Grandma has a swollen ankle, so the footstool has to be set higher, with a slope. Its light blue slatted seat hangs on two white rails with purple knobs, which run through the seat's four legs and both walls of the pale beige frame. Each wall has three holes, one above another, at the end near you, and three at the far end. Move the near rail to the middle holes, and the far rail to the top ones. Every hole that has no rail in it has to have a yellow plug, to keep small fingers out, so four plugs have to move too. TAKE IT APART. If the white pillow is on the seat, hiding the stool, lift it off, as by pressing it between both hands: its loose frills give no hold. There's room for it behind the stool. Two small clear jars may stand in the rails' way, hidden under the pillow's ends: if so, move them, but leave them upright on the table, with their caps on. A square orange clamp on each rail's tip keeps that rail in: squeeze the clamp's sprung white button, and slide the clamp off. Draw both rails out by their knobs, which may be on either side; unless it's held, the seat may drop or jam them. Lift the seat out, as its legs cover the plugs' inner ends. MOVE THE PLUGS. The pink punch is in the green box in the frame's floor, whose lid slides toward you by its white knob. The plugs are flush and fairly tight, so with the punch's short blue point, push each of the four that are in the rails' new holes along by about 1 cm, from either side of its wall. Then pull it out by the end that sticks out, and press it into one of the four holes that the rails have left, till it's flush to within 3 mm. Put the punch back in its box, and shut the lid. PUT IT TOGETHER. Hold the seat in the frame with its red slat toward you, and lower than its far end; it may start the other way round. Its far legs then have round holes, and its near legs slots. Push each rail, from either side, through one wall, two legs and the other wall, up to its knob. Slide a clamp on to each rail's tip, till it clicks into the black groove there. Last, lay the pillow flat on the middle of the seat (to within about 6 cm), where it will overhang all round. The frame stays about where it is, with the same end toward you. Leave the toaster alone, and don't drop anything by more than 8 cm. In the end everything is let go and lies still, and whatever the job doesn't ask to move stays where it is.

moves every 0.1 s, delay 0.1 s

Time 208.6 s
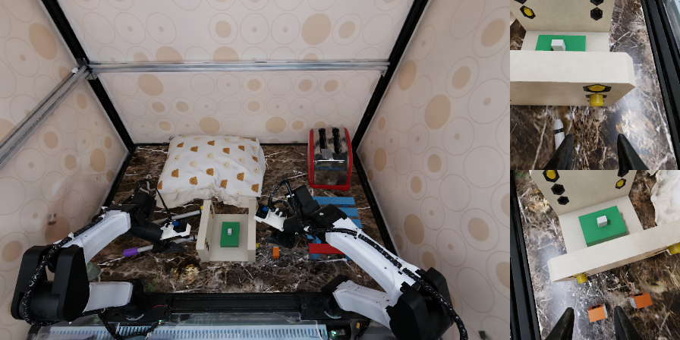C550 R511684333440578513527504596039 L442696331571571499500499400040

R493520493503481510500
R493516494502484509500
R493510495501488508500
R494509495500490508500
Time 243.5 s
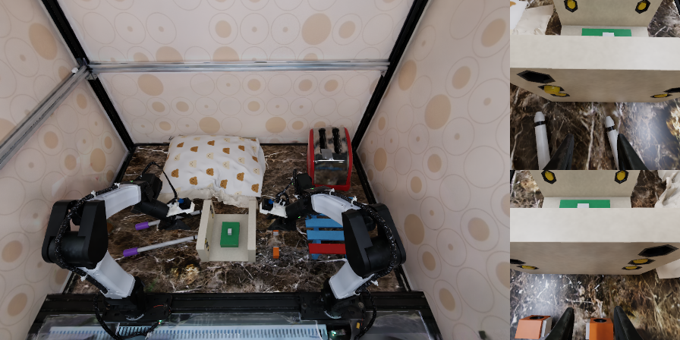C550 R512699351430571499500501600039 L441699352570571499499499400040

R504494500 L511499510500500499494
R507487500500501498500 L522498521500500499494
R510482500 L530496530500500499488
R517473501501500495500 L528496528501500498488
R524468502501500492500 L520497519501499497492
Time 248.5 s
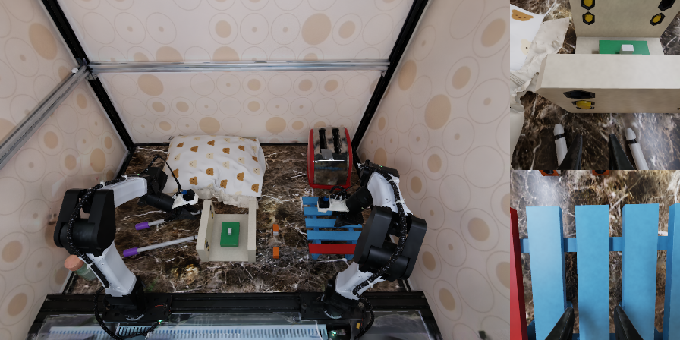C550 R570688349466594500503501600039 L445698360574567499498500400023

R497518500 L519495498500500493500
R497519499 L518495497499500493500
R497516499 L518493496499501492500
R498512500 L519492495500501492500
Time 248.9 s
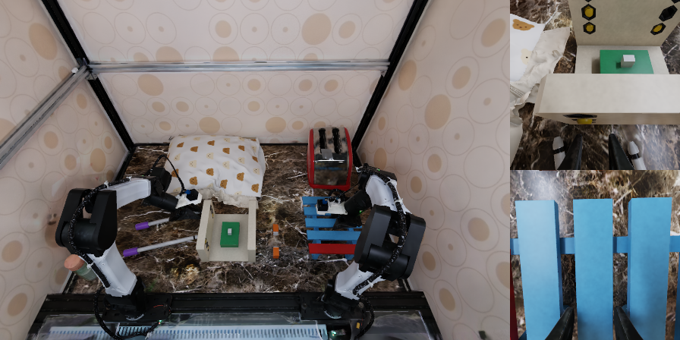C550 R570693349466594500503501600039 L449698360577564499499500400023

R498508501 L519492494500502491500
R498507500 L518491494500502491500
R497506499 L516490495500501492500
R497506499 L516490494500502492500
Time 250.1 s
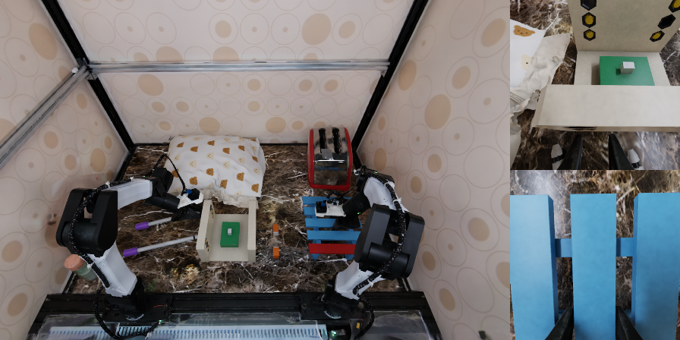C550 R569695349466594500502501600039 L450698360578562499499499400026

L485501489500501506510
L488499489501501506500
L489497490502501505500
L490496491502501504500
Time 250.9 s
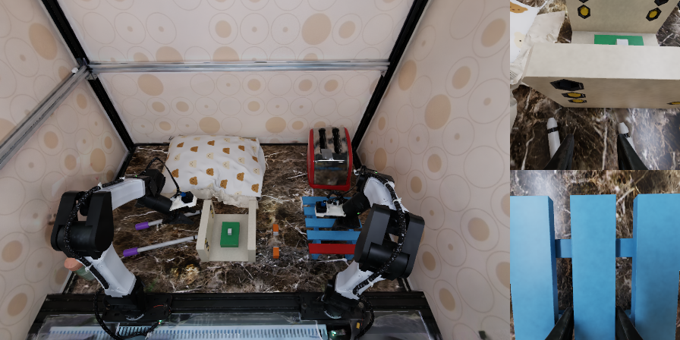C550 R569695349466594500502501600039 L443699358572569498499498400039

L496498493
L498499493
L499498494
L500498494
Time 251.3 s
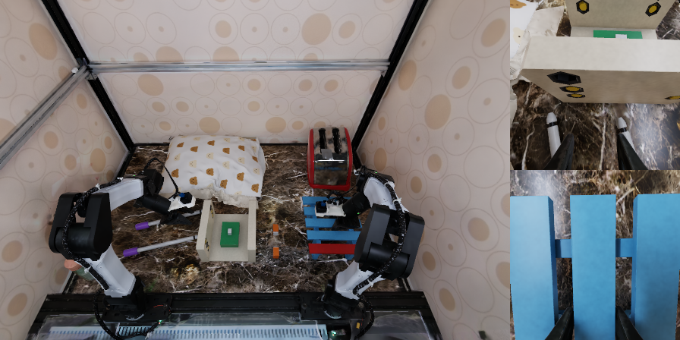C550 R569695349466594500502501600039 L441699357571570498499498400039

L500498495
L500498496
L500499498
hold
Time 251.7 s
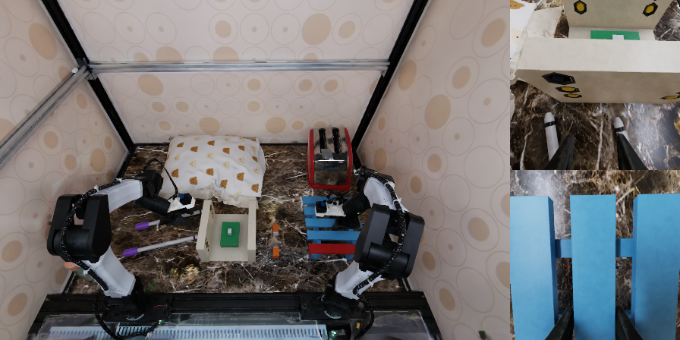C550 R569695349466594500502501600039 L441698356571571498499498400039

hold
hold
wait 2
R500500500499500500491 L491501503501498502500
R500500500499500500491 L482503504500495503500
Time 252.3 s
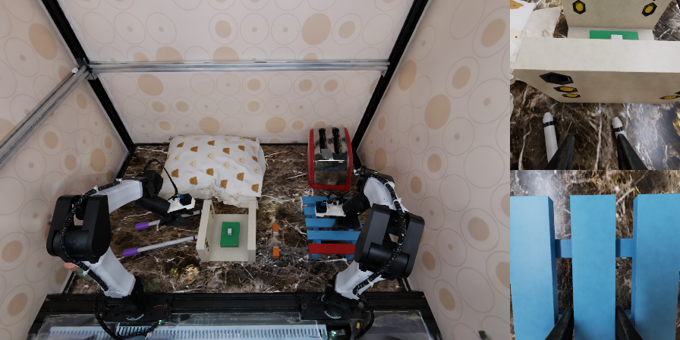C550 R569695349466594500502501600038 L441698356571571498500498400039

R500500500500500500482 L469506506500492505500
R500500500499500500482 L461508507499490507500
R500500500499500500491 L466507505499492506500
R500500500499500500491 L465508504498492507500
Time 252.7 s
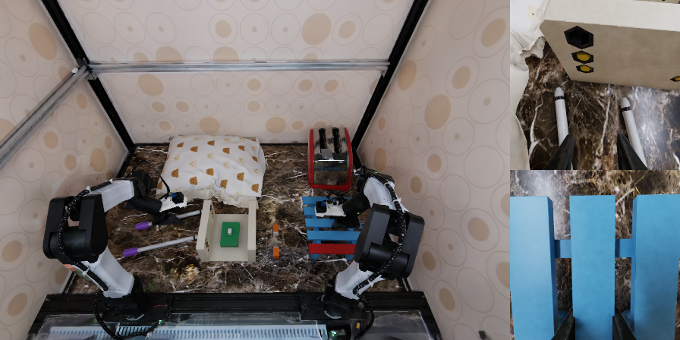C550 R569695349466594500502501600032 L431700358567574506510499400039

R500500500499500500491 L464508505498492507500
L463508506498492507500
L461509508498491507500
L459510509498491508500
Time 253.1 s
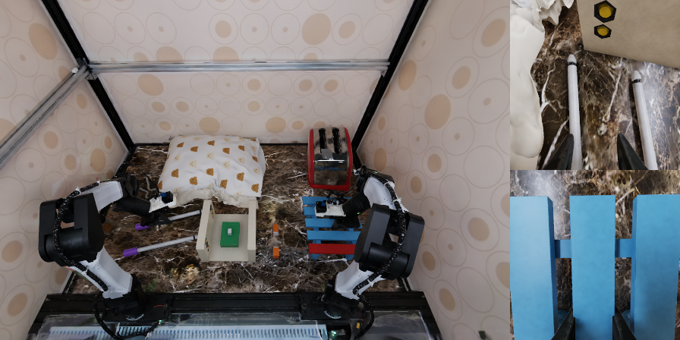C550 R569695349466594500502501600032 L420701359561578512520499402039

L469509508497493506500
R499489500 L476508507497495505500
R499477499 L481507507498496504500
R490466499501500501490 L486506505498497503500
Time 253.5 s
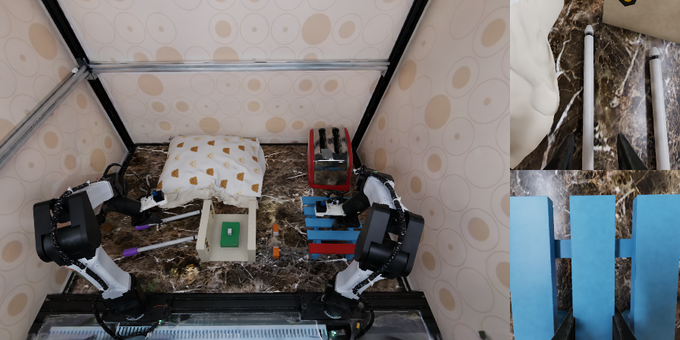C550 R569694349465594499502502600032 L410703361555582516529500404039

R483457500502501502490 L490505504
R480460499503501503490 L496504505
R475457498503502504490 L498503505
R471456498503503505490 L498503505
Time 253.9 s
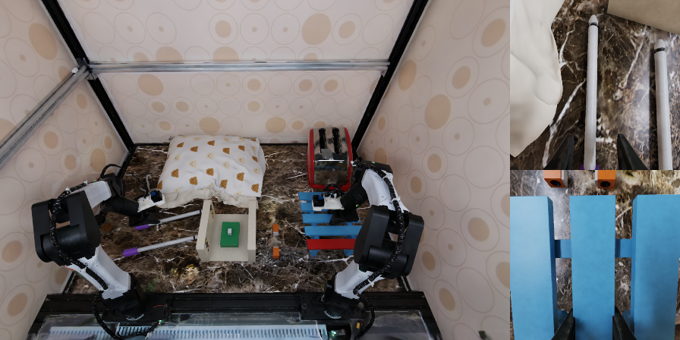C550 R565687350465594496499504600032 L407704361553583517531500405039

R466454498503503506490 L499503504
R473463499504504506490 L500501502
R473462498505505507490
R472461498505505507490
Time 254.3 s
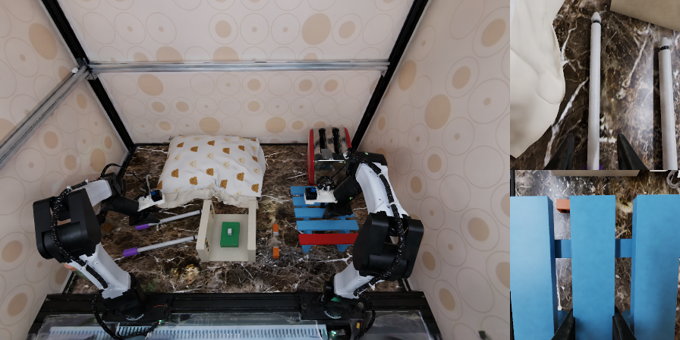C550 R556677349463593495498505600032 L407705362553583516531499405039

R466455500507504507490
R472461501508503507490
R471462500508504507490
R470462499509504508490
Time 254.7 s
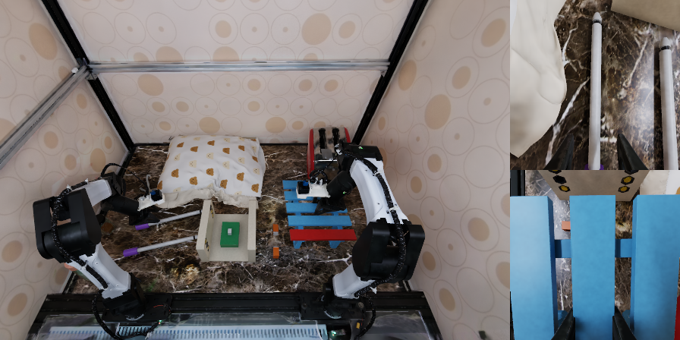C550 R548668349461592496498503600032 L407704362553583517531499405039

R463458501510504508490
R471463502511504508490
R467468502507504508490
R463475503503505507490
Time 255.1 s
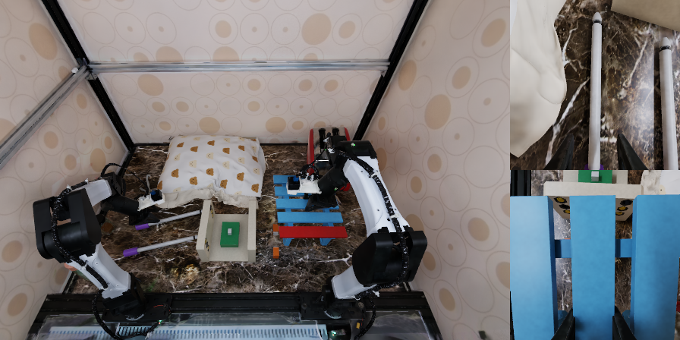C550 R540662348459591499497500600032 L407704362553583517531499405039

R454476504501504507490
R465480506501504506490
R465485508501506506490
R462488508502506506490
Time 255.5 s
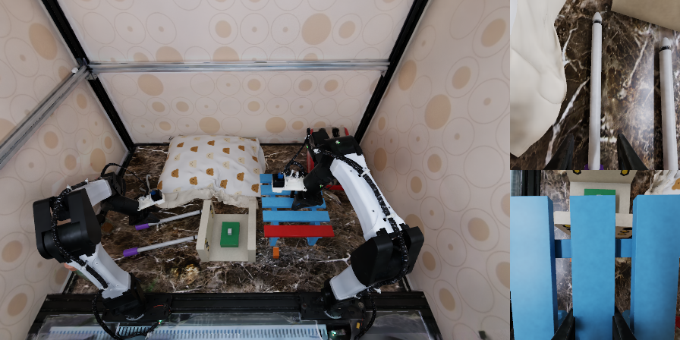C550 R529658347458591496496502600032 L407704362553583517531499405039

R453488508504505506490
R462487512506505506490
R463486516508506506490
R460486518509506506490
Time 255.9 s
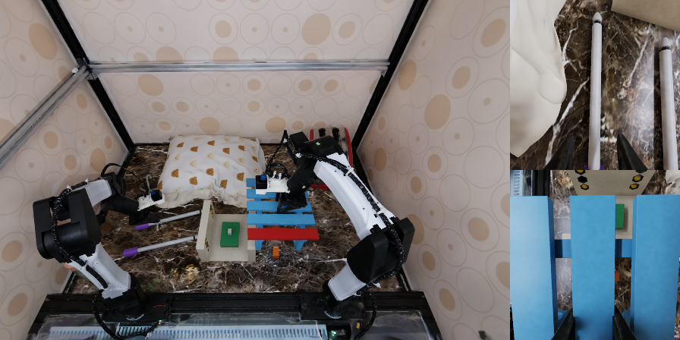C550 R517658344458590490496509600032 L407704362553583517531499405039

R452486517509505506490
R460486517509504507490
R461486519509505507490
R459485519510506507490
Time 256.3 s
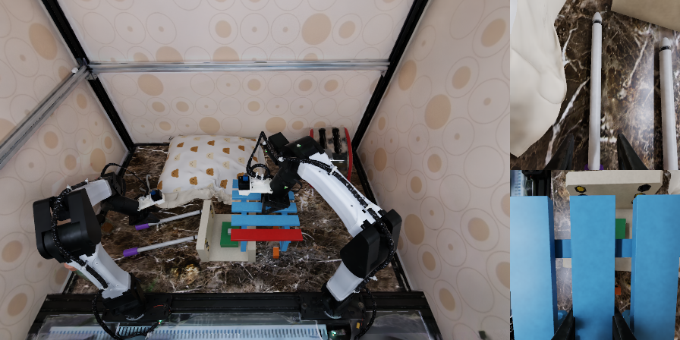C550 R505659343460591489497510599032 L407704362553583516531499405039

R450483518510505507490
R458483517510504508490
R461483518510505509490
R465483519510505509490
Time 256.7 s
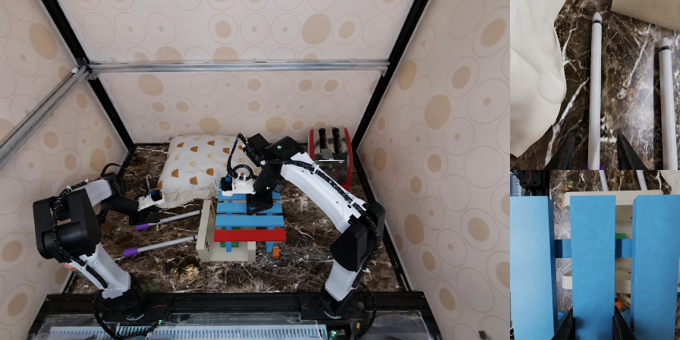C550 R494659343461592490497510599032 L407704362553583516531499405039

R463482518510505509490
R463481518510503509490
R468481518510504509490
R475481518510504510490
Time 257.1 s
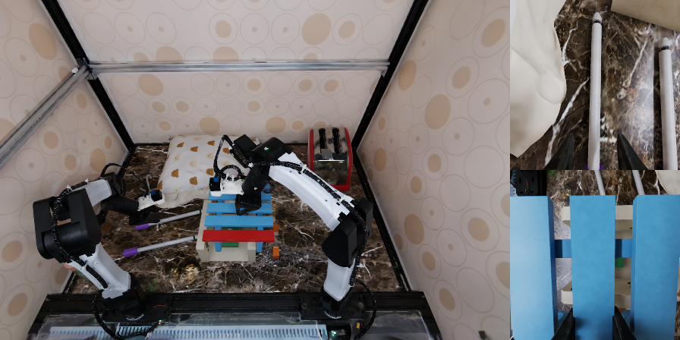C550 R487660343462592491498510600032 L407704362553583516531499405039

R479483517509503510490
R481485517509503510490
R479487517509502510490
R478487517510502510490
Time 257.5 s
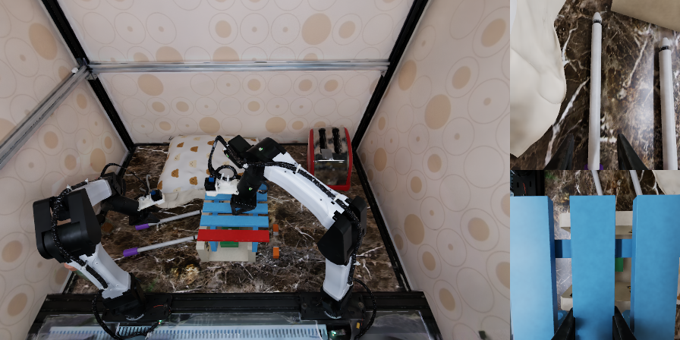C550 R484661343463592491500510600032 L407704362553583516531499405039

R478487516510502510490
R478488517509502510490
R481487517509502510490
R484486517509502510490
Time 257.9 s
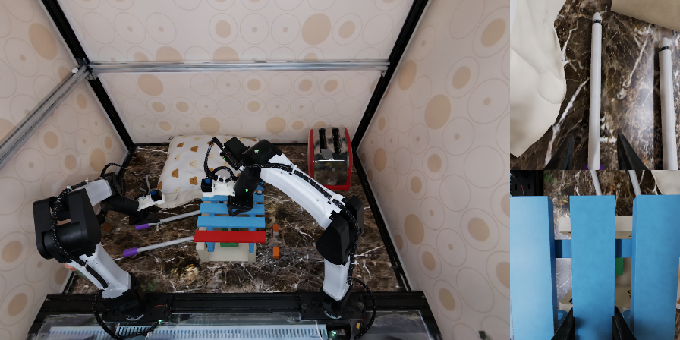C550 R482661343462592492500509600032 L407704362553583516531499405039

R485486517509502510490
R485486517509502510490
R485486516508502510490
R486486516508501510490
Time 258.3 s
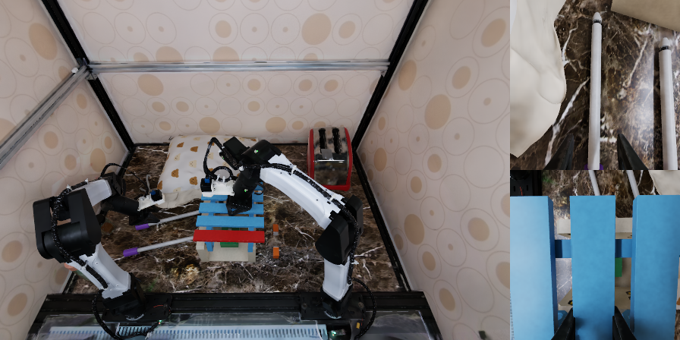C550 R481661344462592493500508600032 L407704362553583516531499405039

R487487514508501509490
R489488512507501508490
R492489510506501506490
R495491507504501505490
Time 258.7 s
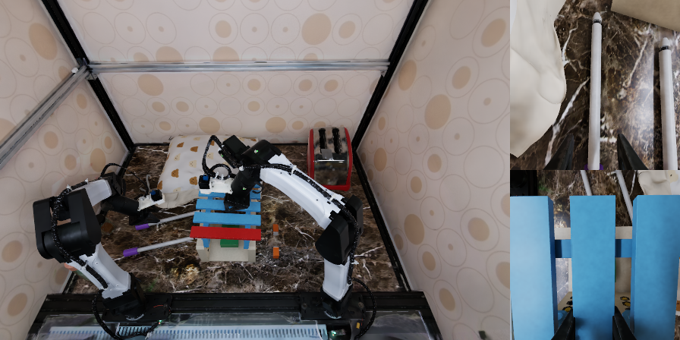C550 R478661346458591496501504600032 L407704362553583516531499405039

R498492504503500503490
R500493502502500502490
R501494500
R501494499
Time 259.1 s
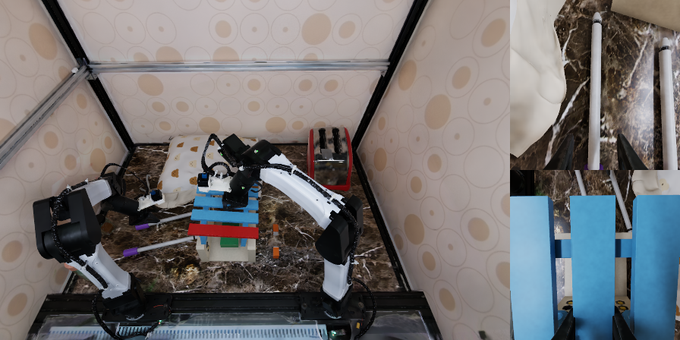C550 R477660348456590498501502600032 L407704362553583516531499405039

R501495499
R501496499
hold
hold
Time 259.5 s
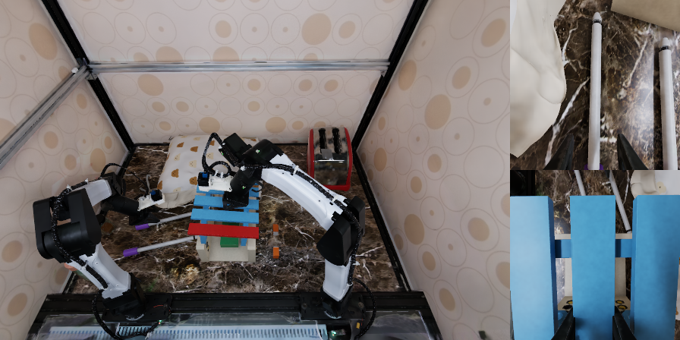C550 R477658347455589499501501600032 L407704362553583516531499405039

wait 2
R501504500499500501490 L498509500
R501507501 L496518500500501500500
R501513500 L496526500
R501516500 L495530499
R503516500 L496527498
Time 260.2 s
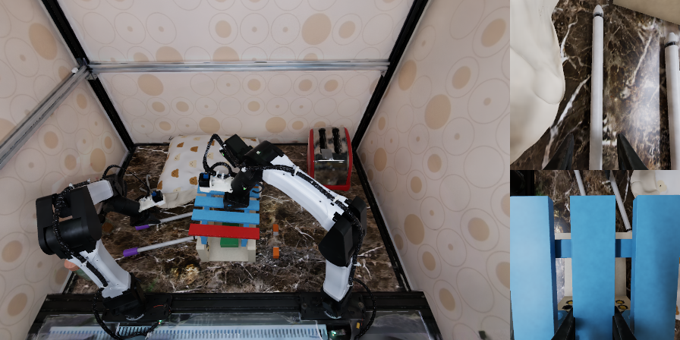C550 R478659347455589499501501600032 L406707362553583515530498405039

R505513501 L497524499
R506508501 L498516500
R508506501 L498511499
R508506500 L499506499
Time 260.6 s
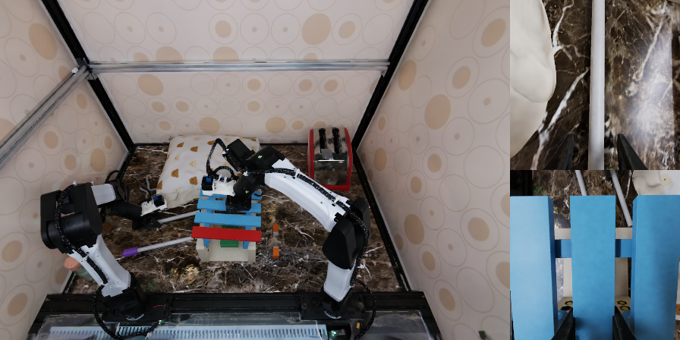C550 R479663347454589499501502600032 L406714362554583515530498405039

R507507500 L499505498
R506509501 L499505497
R506511501 L500505496
R505513501 L500505496
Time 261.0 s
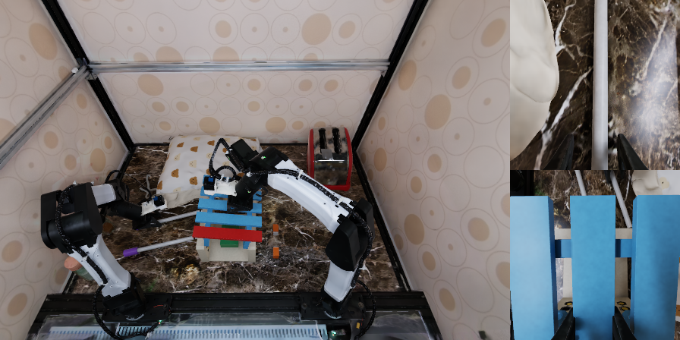C550 R480663347452588499501501600032 L406715363553583516530499405039

R504515500 L500504497
R503518499499500496490 L499502499
R502519499499500494490
R499521499499500492490
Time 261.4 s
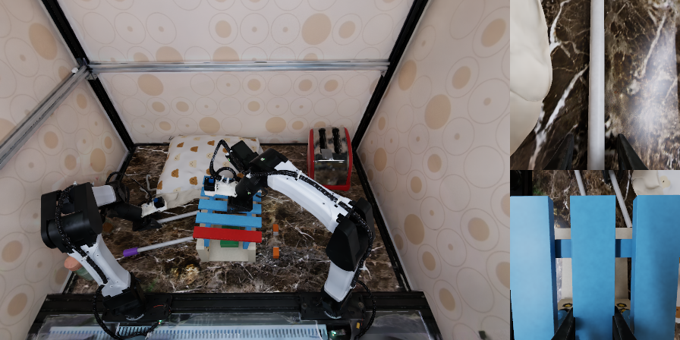C550 R479665347452588499501501600032 L406716362553583516530499405039

R497523500499501489490
R495527499500501487490
R493529498502501486490
R496525498501501488490
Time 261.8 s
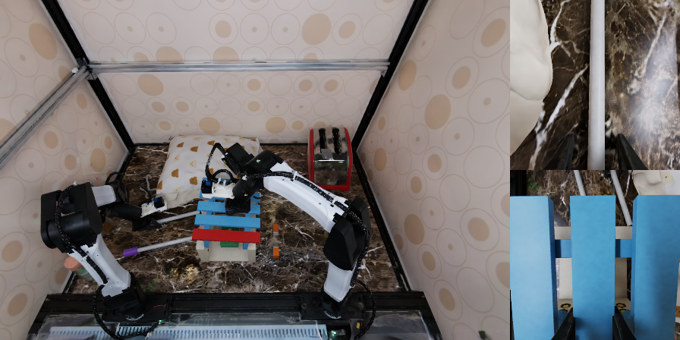C550 R478666347455589501501499600032 L406716362553583516530499405039

R497521498504501491490
R499520498505502493490
R498521497507502493490
R499519497506501494490
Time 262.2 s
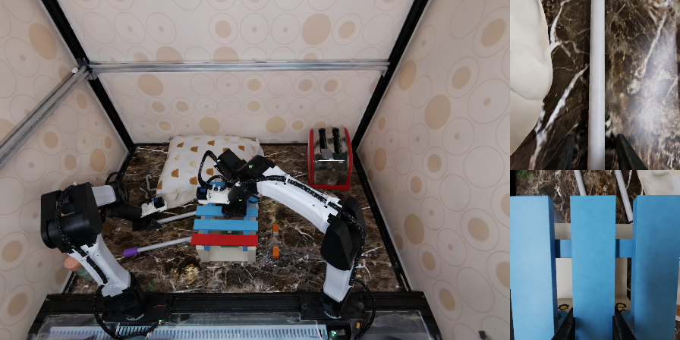C550 R477671346462592505500495600032 L406716362553583516530499405039

R501513497508501496490
R502509498510502498490
R502509498512502498490
R502508499510502498490
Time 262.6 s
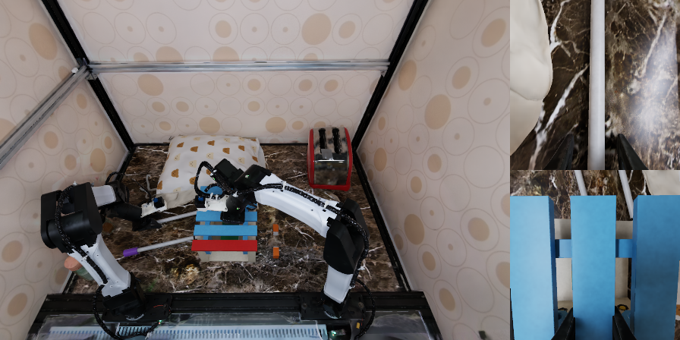C550 R476674344464593511500488599032 L406716362553583516530499405039

R502508501507502498490
R502507504504502498490
R502506504503502498490
R502505503502501498490
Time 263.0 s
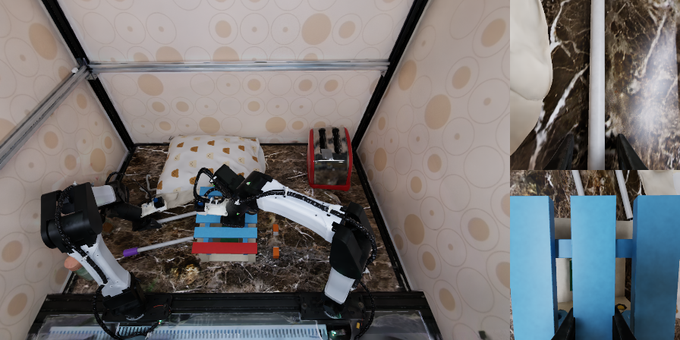C550 R476675343464592516500483599032 L406716362553583516530499405039

R502505503502501498490
R501505502
R501504501
R501503499
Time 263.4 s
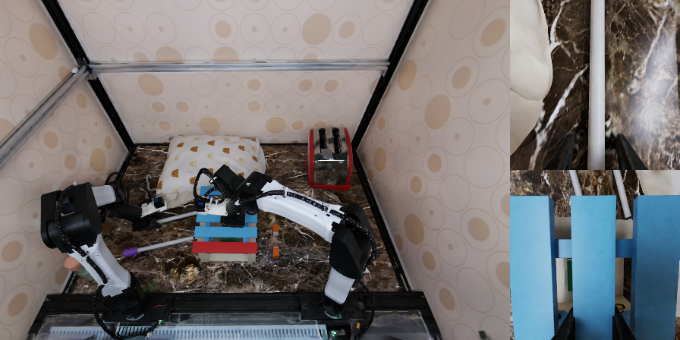C550 R477676344465592518501482598032 L406716362553583516530499405039

R501502499
R501502499
R501502499
R501502499
R501502499
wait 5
R500500499501500499490 L500500500500501500491
R498499498 L500500500500501500491
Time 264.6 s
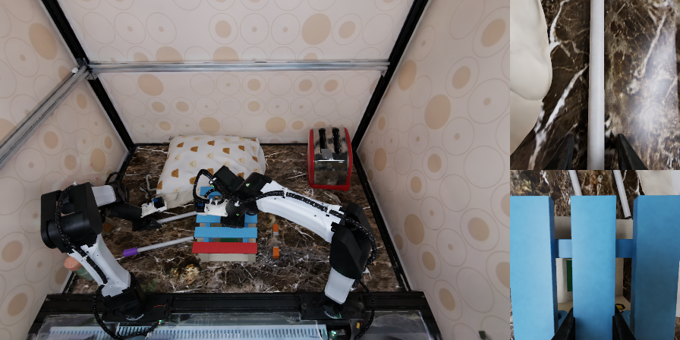C550 R476676344465592518501481598032 L406716362553583516530499405038

R498498498 L500500500500501500482
R499498499 L500499501501501500482
L500499502501500500483
L500499502501500500488
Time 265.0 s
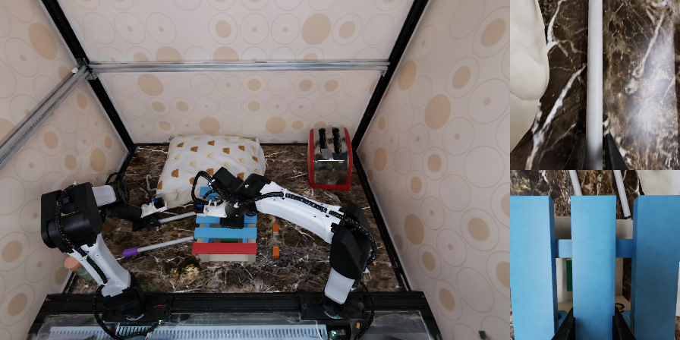C550 R476676344466592519500479598032 L406716361554583515529498404017

L500499502501500500489
L500499502501500500494
L500489502501500500494
L499479502501501500494
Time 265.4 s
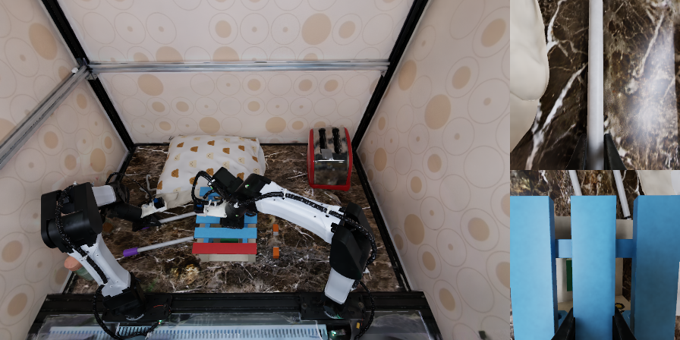C550 R476676344466592520501479598032 L406716361554583515529498404014

L497466503500505499490
L494455503499509499490
L491449502498514499490
L491453496495517498490
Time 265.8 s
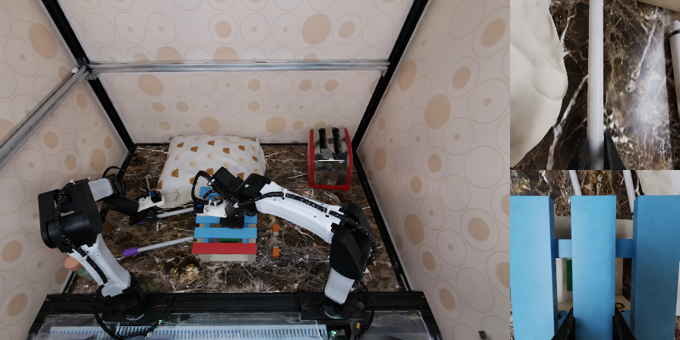C550 R476676344466592519501480598032 L404707365554583513524499403014

L495468489493515497490
L499478483490514496490
L500481481489513497490
L499479487491512497490
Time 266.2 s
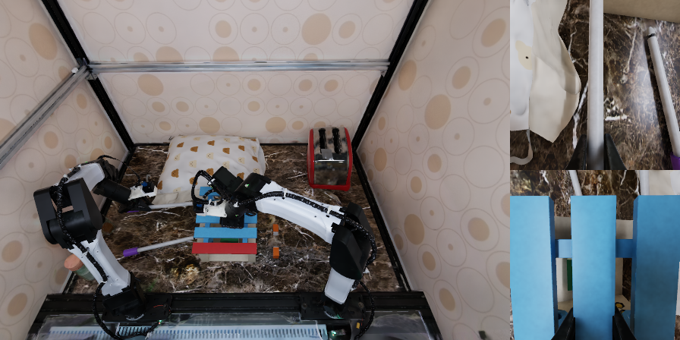C550 R476675343466592519501480598032 L400697367556583504510498401014

L504482489493510498490
L510488488494507498490
L513493487494505498490
L511495491495503498490
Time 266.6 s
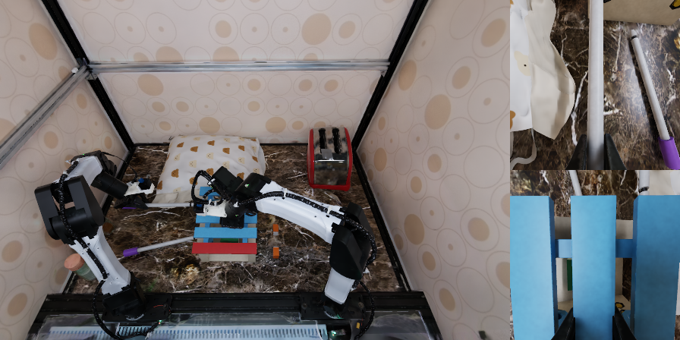C550 R476675343466592519501480598032 L400692366556583497503494400014

L511495493497502499490
L511496495497501499490
L513496495
L514496495
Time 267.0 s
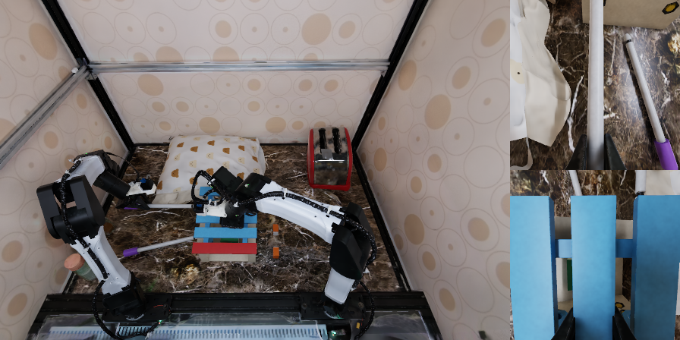C550 R476675343466592519501480598032 L402692365557582494500492400014

L511496495
L508496495
L506496495
L506496495
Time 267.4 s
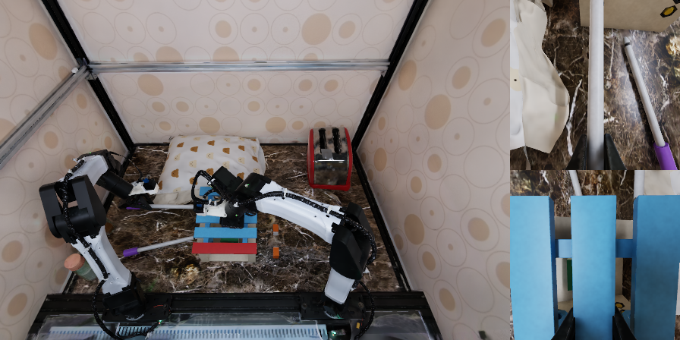C550 R476675343466592519501480598032 L404692365557582492499491400014

L506496495
L505494497
L503494499
L502495500
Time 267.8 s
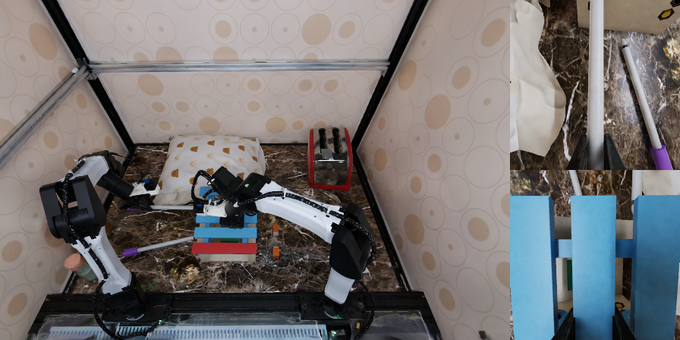C550 R476675343466592519501480598032 L405692364557582491500490401014

L502497499
L501499499
hold
hold
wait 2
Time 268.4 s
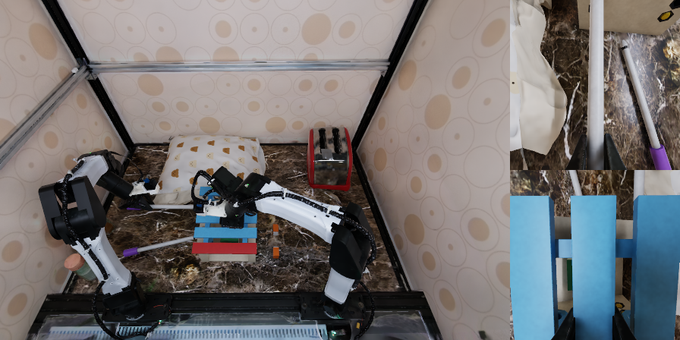C550 R476675343466592519501480598032 L405691364557582492500490400014

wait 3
L501501500
L501502500
L503502500
L504501501
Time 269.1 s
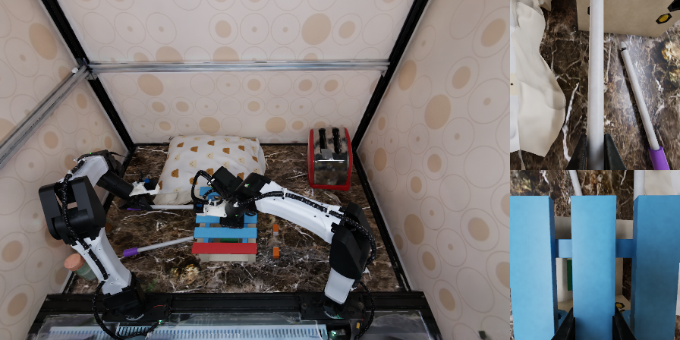C550 R476675343466592519501480598032 L405691363558581491500490401014

L505501502
L505500503
L504500503
L504500504
